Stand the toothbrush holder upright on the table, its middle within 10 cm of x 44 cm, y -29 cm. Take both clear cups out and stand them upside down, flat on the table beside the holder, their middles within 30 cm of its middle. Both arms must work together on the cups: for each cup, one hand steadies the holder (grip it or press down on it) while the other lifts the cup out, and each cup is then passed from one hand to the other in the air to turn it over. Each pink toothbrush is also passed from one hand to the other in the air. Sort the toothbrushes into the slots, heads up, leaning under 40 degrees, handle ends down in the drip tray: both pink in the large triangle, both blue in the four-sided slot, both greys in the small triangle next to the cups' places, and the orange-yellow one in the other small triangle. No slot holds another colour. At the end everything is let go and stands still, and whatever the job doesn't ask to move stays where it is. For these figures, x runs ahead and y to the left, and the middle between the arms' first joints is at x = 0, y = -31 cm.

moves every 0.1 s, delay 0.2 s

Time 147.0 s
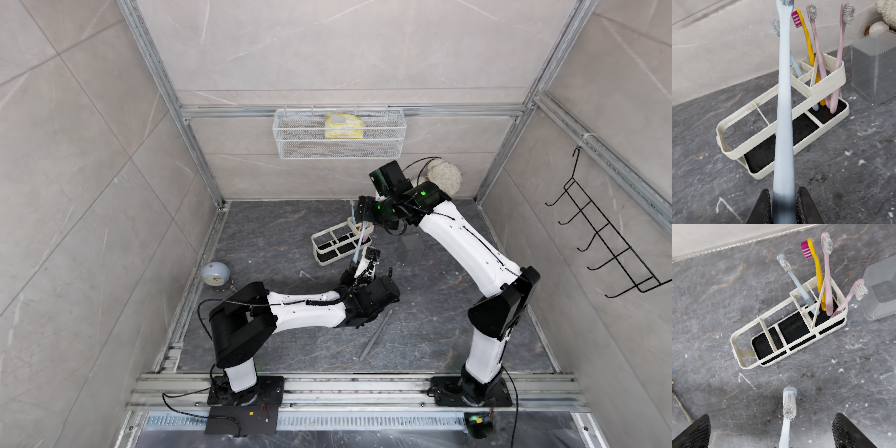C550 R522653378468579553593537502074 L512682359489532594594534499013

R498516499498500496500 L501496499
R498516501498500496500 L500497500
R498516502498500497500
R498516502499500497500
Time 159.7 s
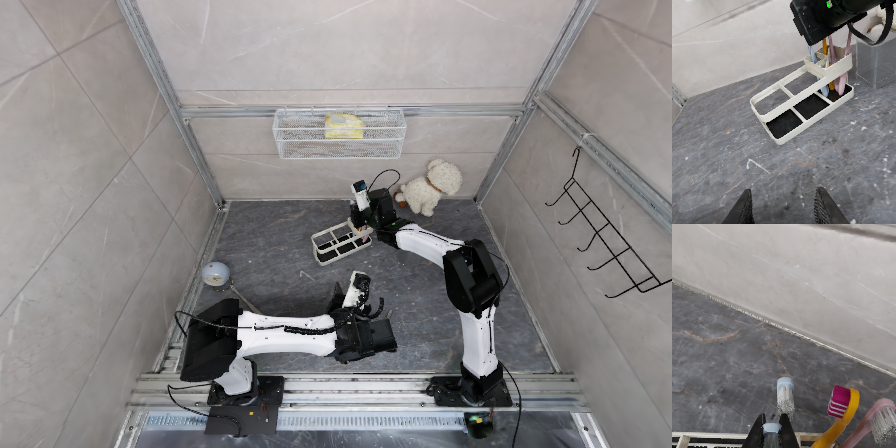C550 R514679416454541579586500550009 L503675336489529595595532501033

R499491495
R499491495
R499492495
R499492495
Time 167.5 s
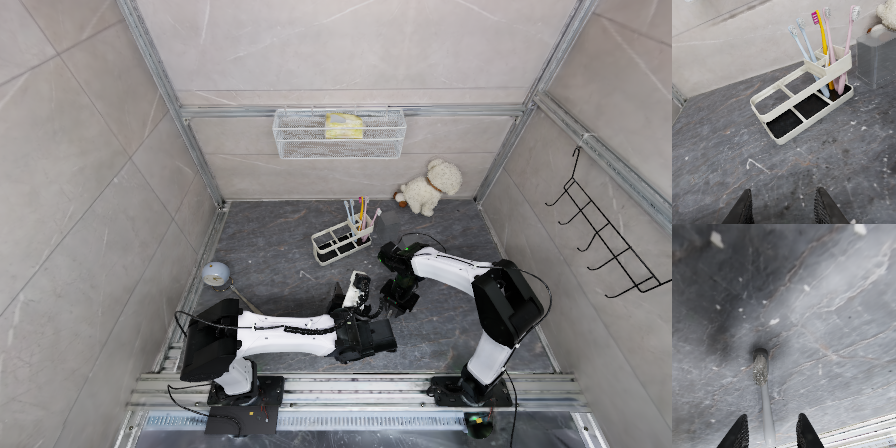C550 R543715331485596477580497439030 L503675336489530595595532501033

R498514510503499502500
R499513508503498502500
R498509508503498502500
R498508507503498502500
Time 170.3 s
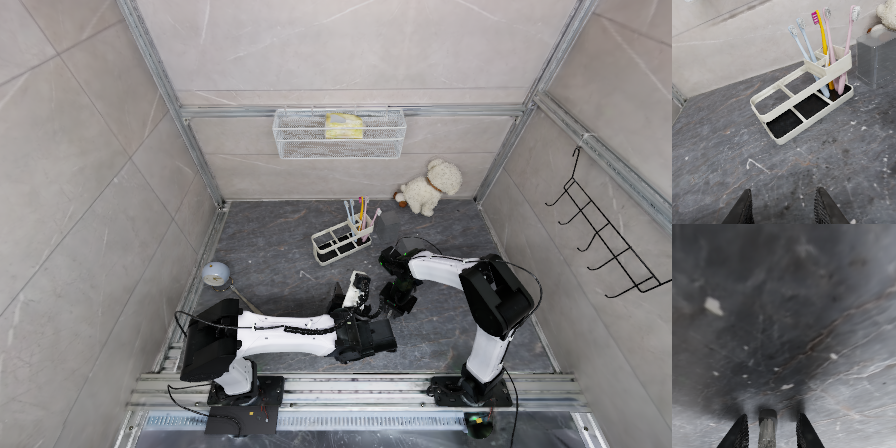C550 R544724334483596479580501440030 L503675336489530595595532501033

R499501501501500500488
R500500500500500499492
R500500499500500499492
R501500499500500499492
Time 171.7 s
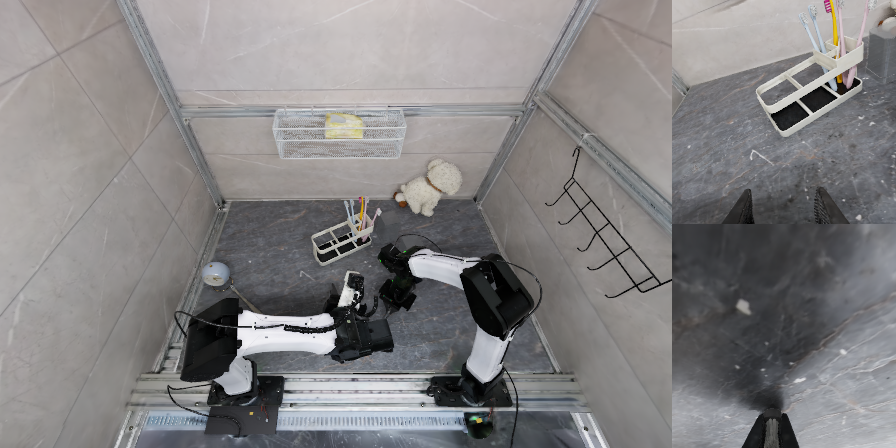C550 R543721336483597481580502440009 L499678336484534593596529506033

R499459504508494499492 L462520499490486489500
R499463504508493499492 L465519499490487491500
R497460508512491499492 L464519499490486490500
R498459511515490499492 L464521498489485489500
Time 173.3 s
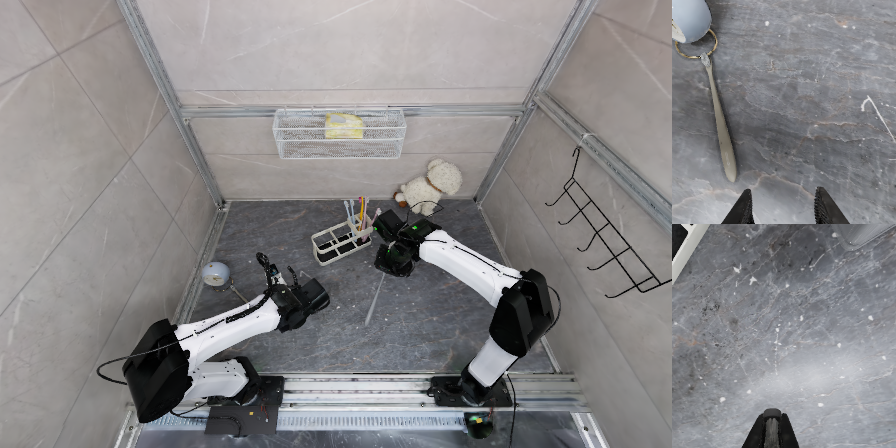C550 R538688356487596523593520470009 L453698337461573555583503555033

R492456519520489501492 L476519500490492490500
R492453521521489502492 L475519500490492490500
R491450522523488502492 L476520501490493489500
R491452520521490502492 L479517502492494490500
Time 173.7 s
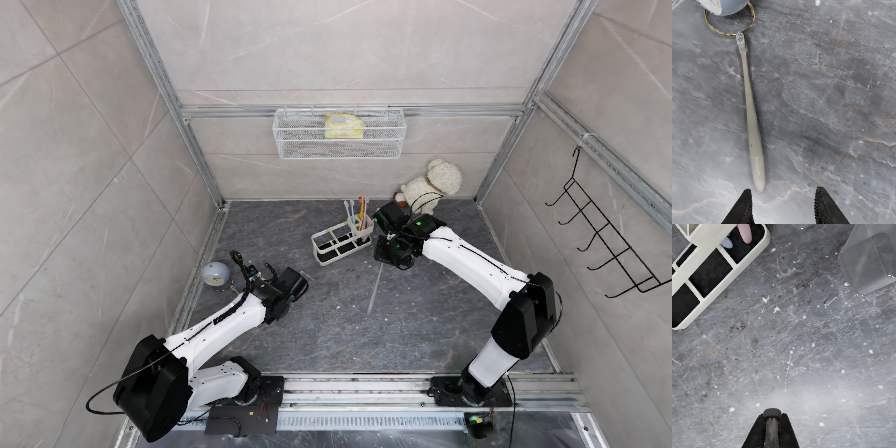C550 R536681361486592536596521481009 L443703336460582542575502566033

R491448523523489503492 L483516502493496491500
R491444525524488502492 L486515503493497491500
R492449520521490503492 L490512503495498492500
R492445523523490503492 L496510502496500495500
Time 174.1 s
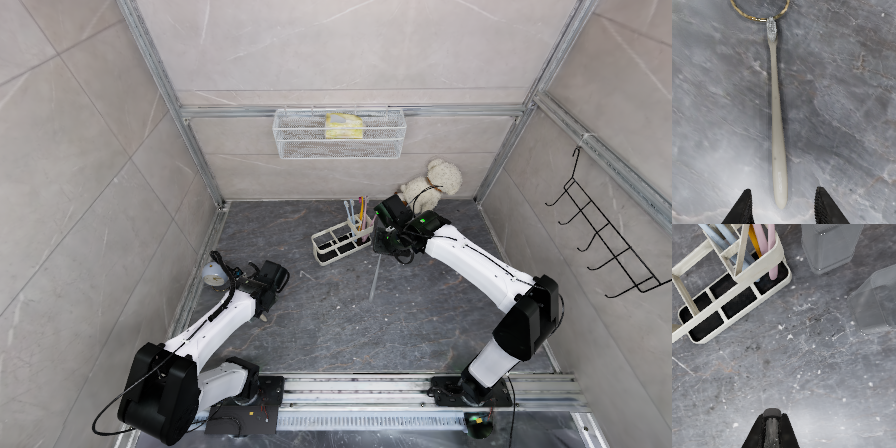C550 R535673368484587547597522494009 L434707336464588531567502574033

R492443524525489503492 L504506502498503496500
R493448520522490503492 L504506502499502497500
R492442522524490503492 L503505502
R493437525526489504492 L502505502
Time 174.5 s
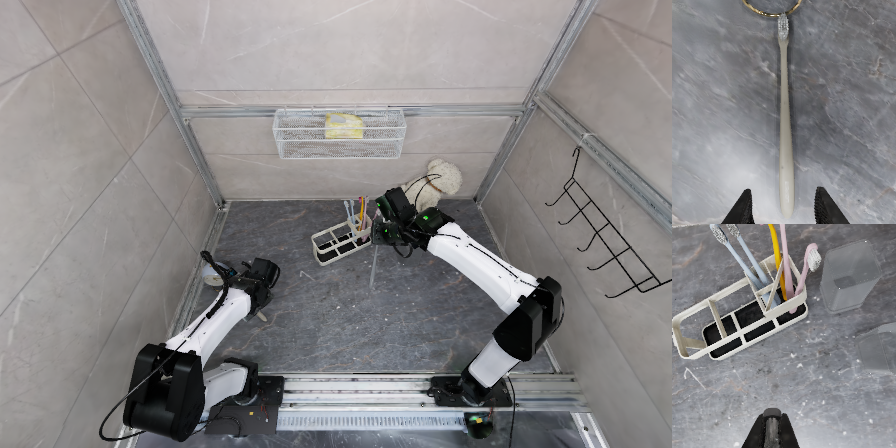C550 R532665374479579558598521507009 L432709336467590528566501575033

R495442522523491504492 L501504501
R495440523525490504492 L500503501
R492437523526489504492
R492442519523490504492
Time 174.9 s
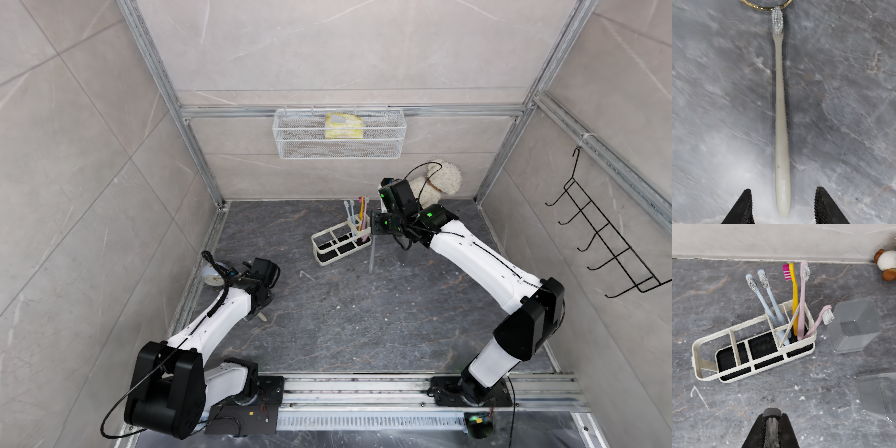C550 R530657380474570567597518519009 L433710336469591527566500575033

R491437521524489505492
R490436523526487504492
R491445519522489504492
R489445521523488503492
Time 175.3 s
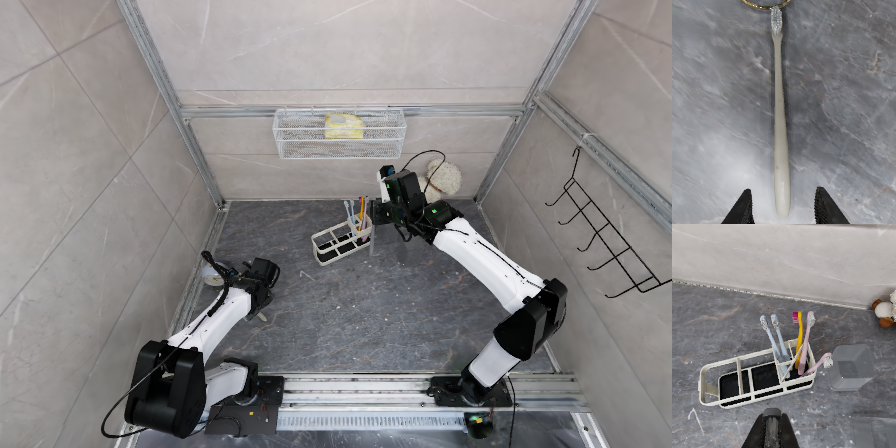C550 R528647386469558575595513529009 L433710337469591527566500575033

R486445523524486503492
R488453519521488503492
R489460518520489503492
R487465517520489503492
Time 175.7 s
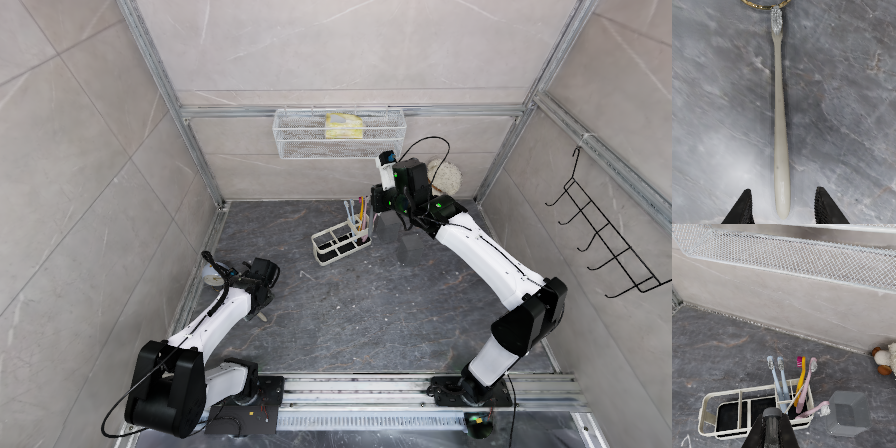C550 R527637393462545581592507540009 L433710337469591527566500575033

R485481520518491503492
R486497521515492503492
R489499514511494503492
R490504511508495503492
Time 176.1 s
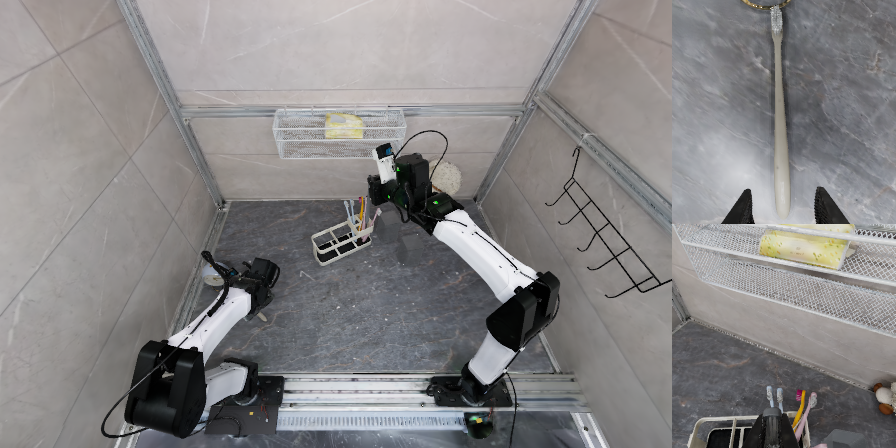C550 R524634399456535583588502547009 L433710337469591527566500575033

R492500509508496504492
R493500508508497504492
R493502508507497504492
R495497506507497504492
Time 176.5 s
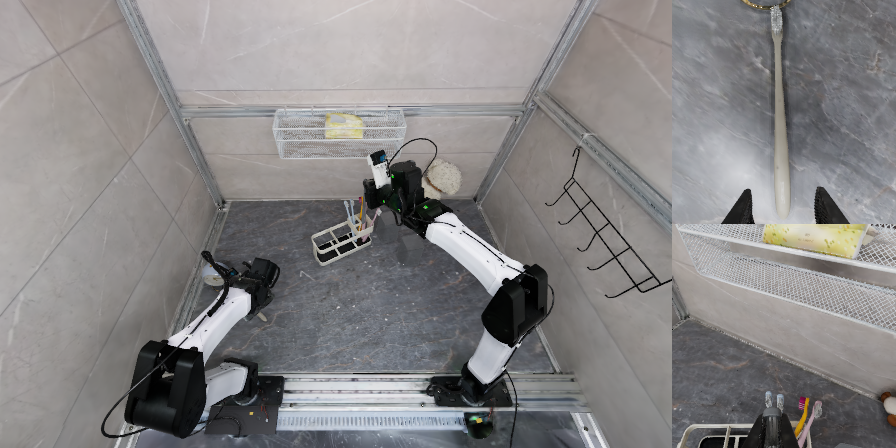C550 R522641402454533582587500549009 L433710337469591527566500575033

R495495505507497504492
R496492504507498504492
R496493504506498503492
R496495504505498503492
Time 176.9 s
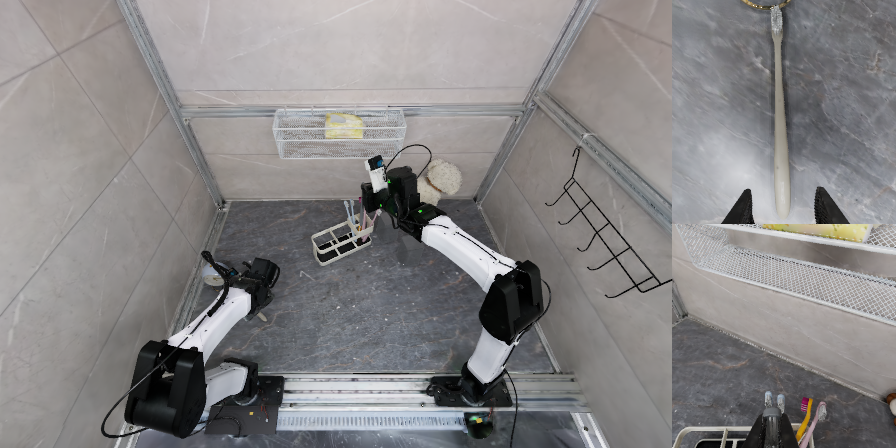C550 R521645404454532582587500549009 L433710337469591527566500575033

R496497504505498503492
R497498504505498503492
R497496503505498503492
R497492502505498503492
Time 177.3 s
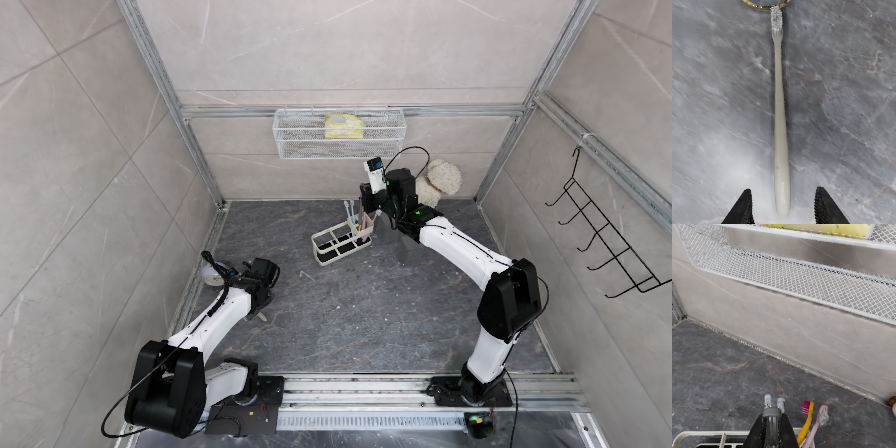C550 R520647405453531583587500549009 L433710337469591527566500575033

R498488501505498503492
R498488500505498503492
R498488500505498503492
R498488500505498503492
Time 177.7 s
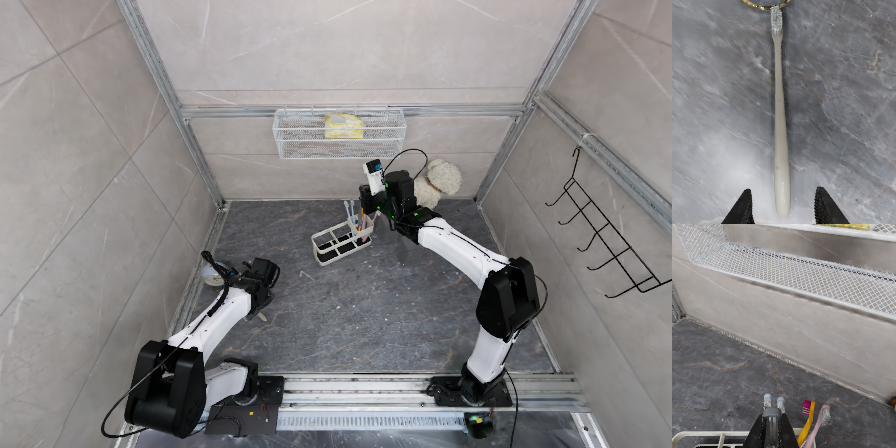C550 R520649406453531583587500549009 L433710337469591527566500575033

R499489500504498502492
R499491499503498501492
R500493499
R501495499
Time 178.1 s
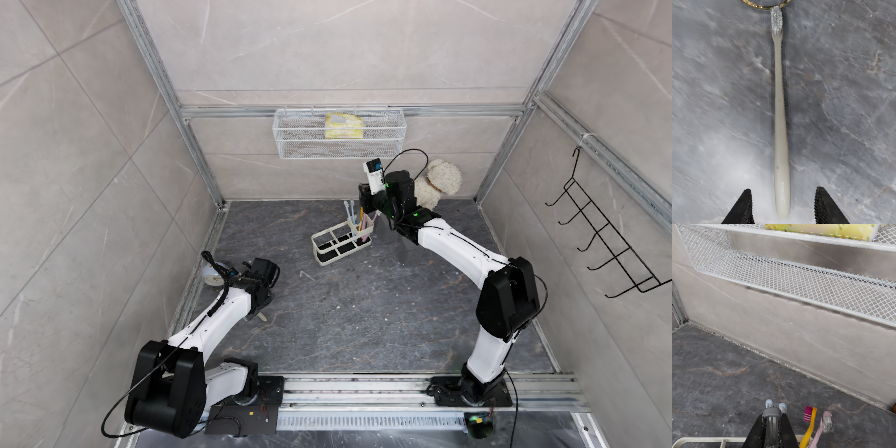C550 R519647406452528583587500550009 L433710337469591527566500575033

R501496499
R501497499
R501497499
R501497499
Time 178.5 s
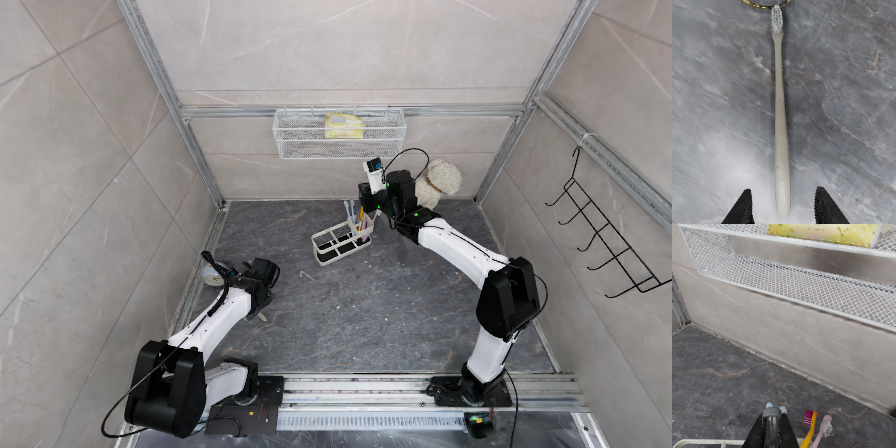C550 R519647406451527583586500551009 L433710337469591527566500575033

R501497499
R501497499
R501497499
R501497499
R501497499
R501497499
R501497499
R501501499 L500503500
R500505499 L499506500
R500512500 L499511501
R500517500 L498514503500499500500
R499520501 L499515505
R499520502 L499515507
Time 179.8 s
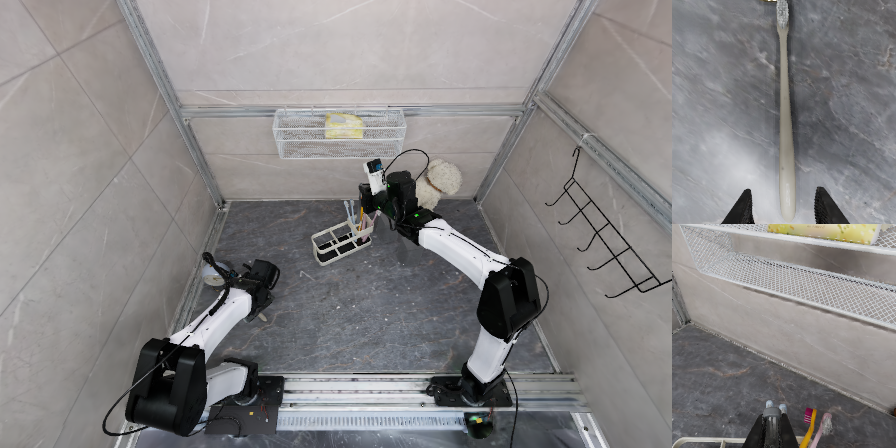C550 R519648406451528583586500551009 L432712335468591525566502575033

R499522502 L499515508503499500500
R498525503 L499515508504499500500
R499532503 L499514509504499500500
R499536505500501501492 L499513509504499500500
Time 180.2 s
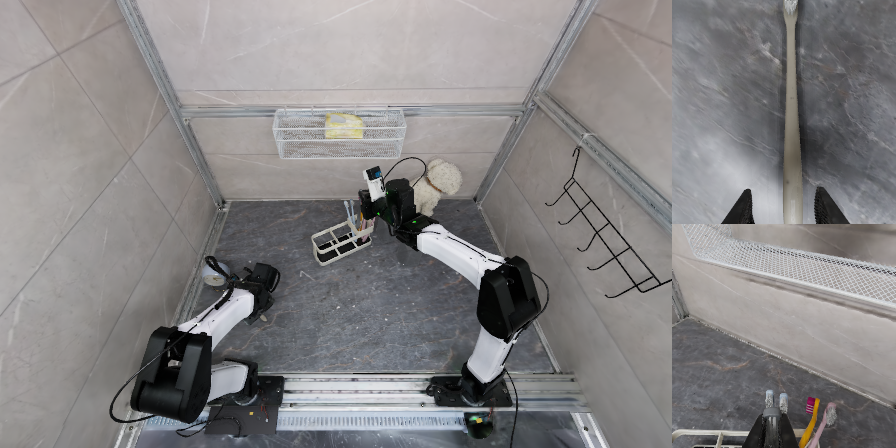C550 R519654405451528583586500551009 L431718335468592523565504576033

R500540507498501501492 L499510510504499500500
R501541509497501502492 L499508509504500500500
R500537509497501502492 L499505508504500500500
R501536509496501502492 L500502506503500500500
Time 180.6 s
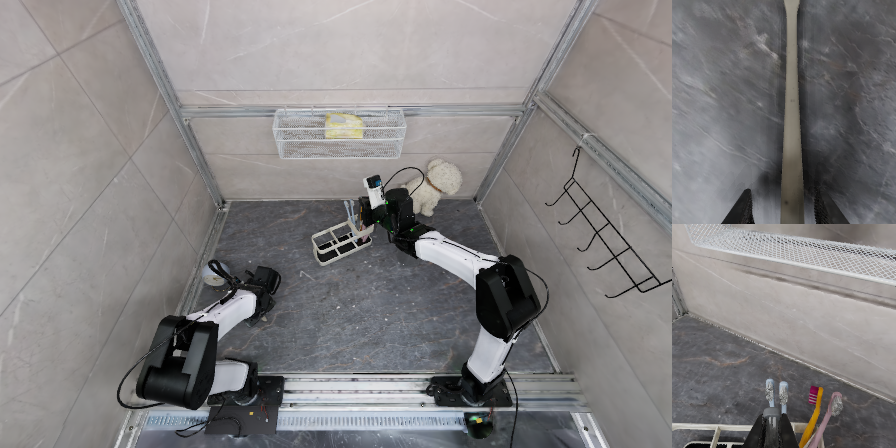C550 R520660405451526583586500551009 L431723336468592523564503577033

R500533509495501502492 L500500506
R500531509495501502492 L500500504
R500531508494501502492 L500499504
R499529506495500501492 L500499503
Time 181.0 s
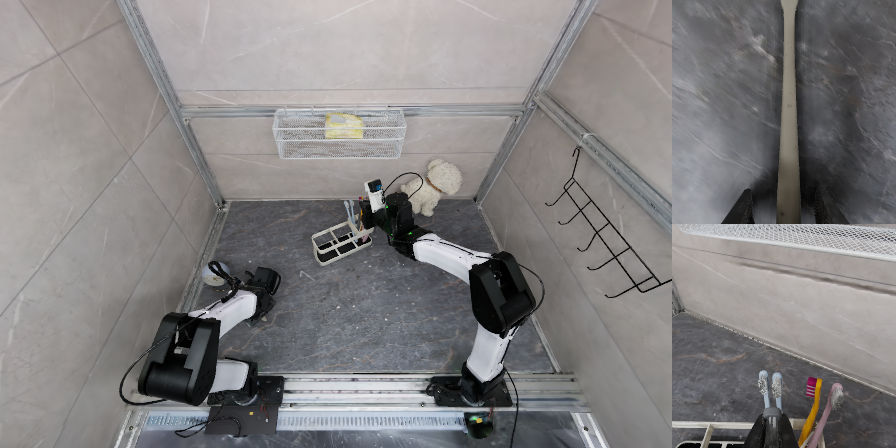C550 R521666407451526583586502550009 L431724337468591524564502577033

R499529505495500501492 L500500503
R498529505495500501492
R499531505494500501492
R499532505494500501492
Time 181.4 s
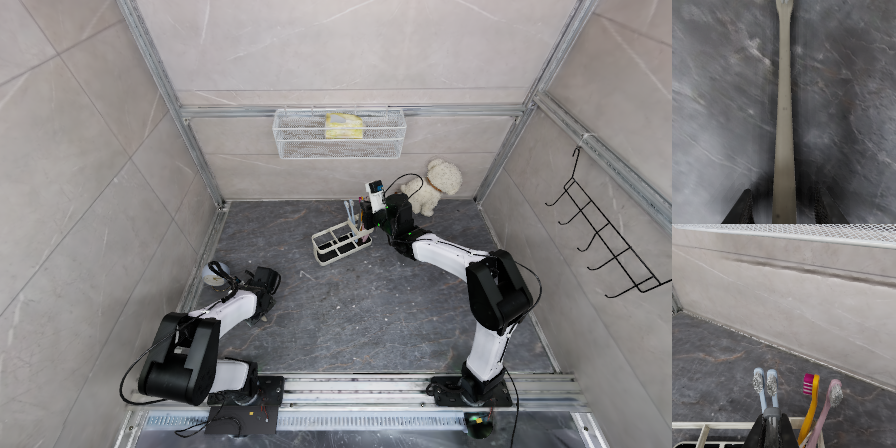C550 R521668408451527583587504550009 L431724337468591525564501577033

R499529504495500501492
R498526503495500501492
R498524503496500500492
R498523503496500500492
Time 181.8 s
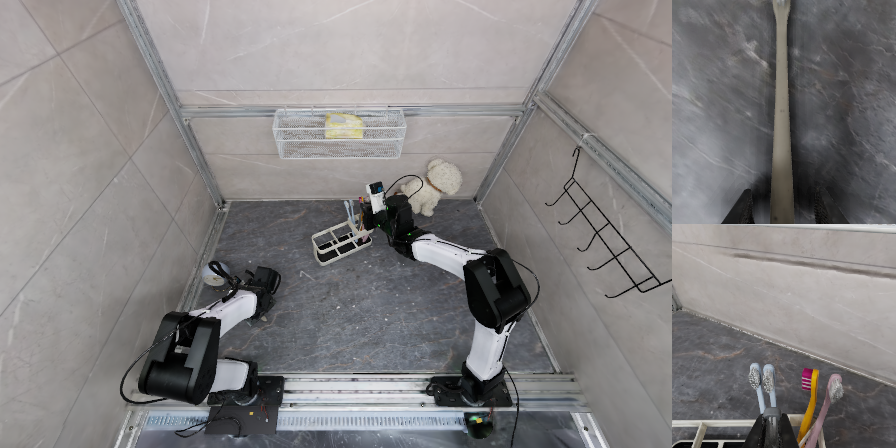C550 R522670409451528582586506550009 L431724338468591526564501577033

R498523503496500500492
R498523503496500500492
R498521502496500500492
R499513501
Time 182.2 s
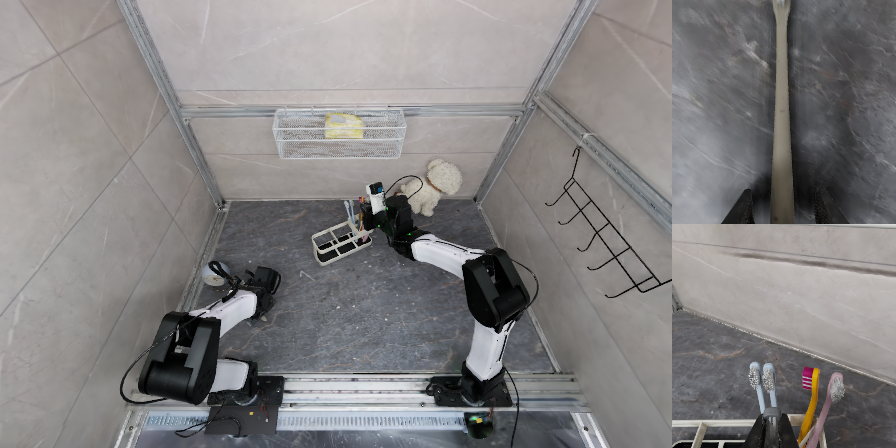C550 R522672409450528582586507550009 L431724338468591526564501577033

R499503500
R499497500
R499497500
R499498499
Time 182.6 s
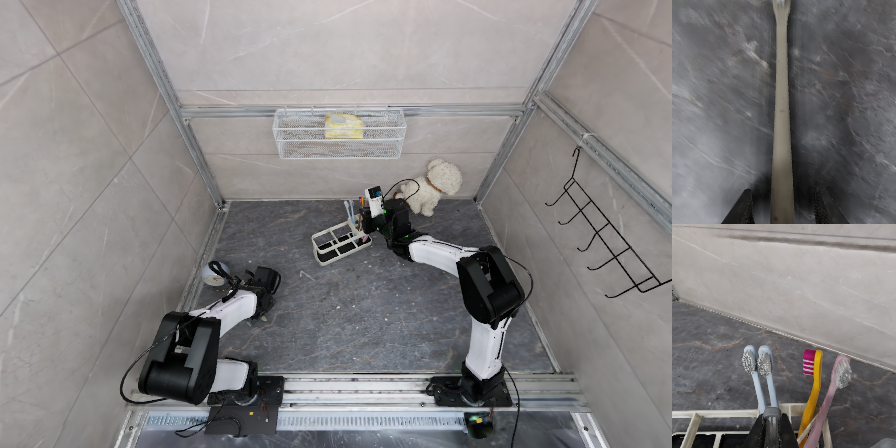C550 R521677409451531581587508549009 L431724338468591526564501577033

hold
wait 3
R500499500500500500520 L500500499500500500466
R500499500500500500520 L500500499500500500466
R500499500500500500516 L500500499500500500487
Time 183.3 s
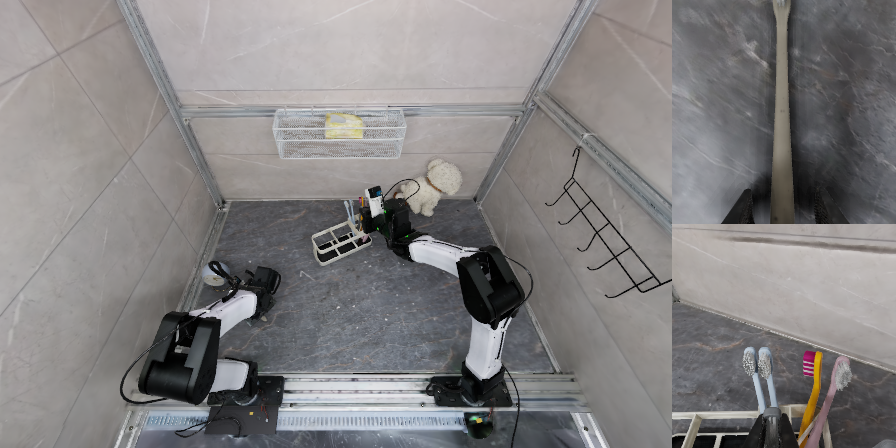C550 R521676409451531581587508549010 L431724338468591526564501577023

L500499500500500500488
L500499500500500500488
hold
hold
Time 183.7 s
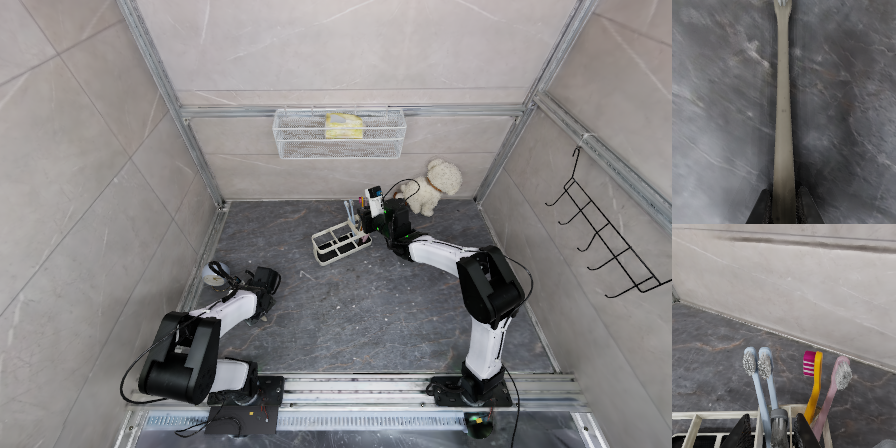C550 R521676409451531581587508549027 L431724338467591526564501577013

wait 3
R502491497500500499540 L506493496
R503483494500500499540 L511487492
R507474486500500499528 L517476488
R510463479501501500508 L521467488
R509461476501502499505 L527462494505500500490
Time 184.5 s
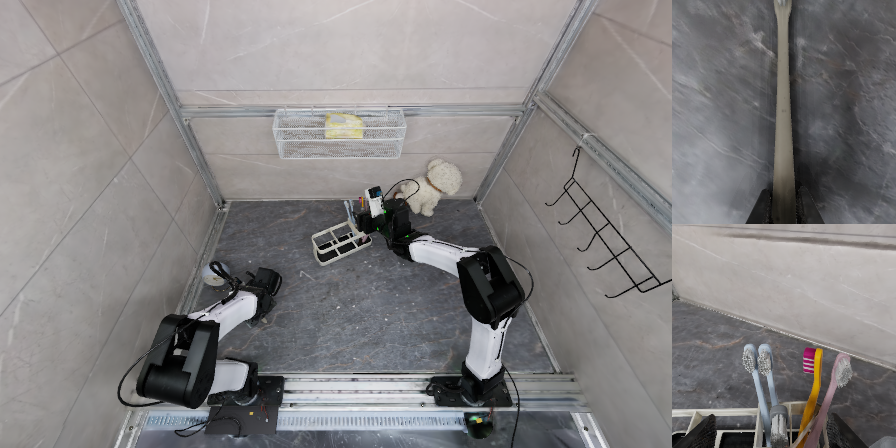C550 R522676409451532581587508549068 L432723335467591524565503576013

R507471476499503497500 L530463497507501501490
R504489483497503496500 L522474497506500502490
R502500484495503495500 L523478503508500503490
R503500485495503495500 L527479509511500503490
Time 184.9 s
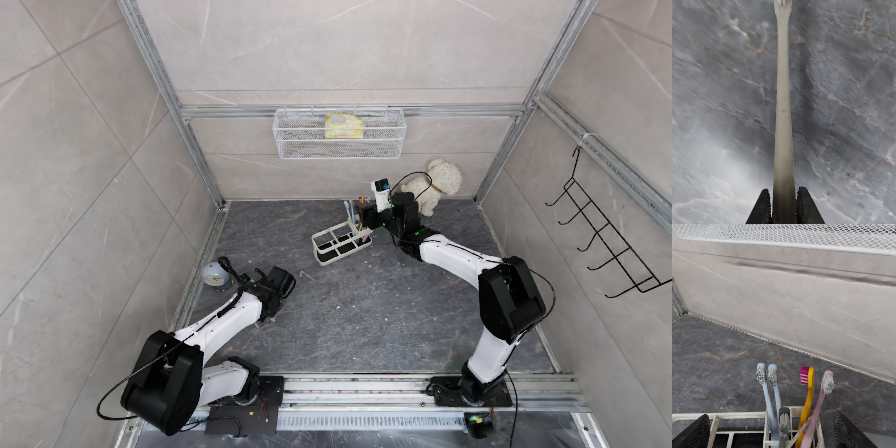C550 R524663403451528582587508549074 L442713334469590531569499572013

R504494485496504496500 L534476515514503503490
R503486483497505496500 L537476519515503503490
R501482482497506495500 L537477521516503504490
R499481483497507494500 L539476522517503504490
